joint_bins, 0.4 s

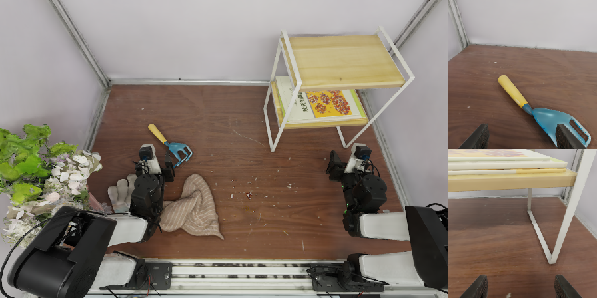R joints -5 89 10 69 2 -1, 355 -340 96, 97 -11 -20, -11 -99 4, 61. L joints -17 87 10 64 -22 -5, 348 271 97, 97 11 -22, 11 -99 0, 61. Camera 9 58 769, 47 0 -88, 1 -100 1

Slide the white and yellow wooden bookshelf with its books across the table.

106 131 134 124 96 125 165 94 129 136 120 111 125 164
